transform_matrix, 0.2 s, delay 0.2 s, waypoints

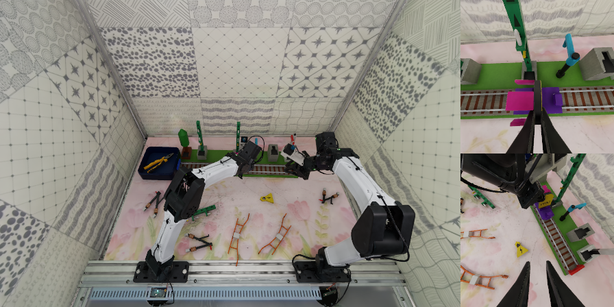R 348 -199 209, 35 60 -72, 90 -43 8, 26. L 463 -17 120, 72 -3 -70, -6 -100 -2, 10. Camera -135 44 878, 64 0 -76, 0 -100 0
right matrix: 0.261 0.901 0.348 0.348 0.678 -0.427 0.598 -0.199 0.688 0.080 -0.722 0.209; gripper: 0.026
left matrix: 0.695 -0.060 0.716 0.463 -0.054 -0.998 -0.032 -0.017 0.717 -0.017 -0.697 0.120; gripper: 0.010

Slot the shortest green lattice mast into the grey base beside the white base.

right matrix: 0.259 0.901 0.348 0.348 0.676 -0.426 0.601 -0.199 0.690 0.080 -0.720 0.209
left matrix: 0.696 -0.060 0.716 0.463 -0.054 -0.998 -0.031 -0.017 0.716 -0.017 -0.698 0.121; gripper: 0.024
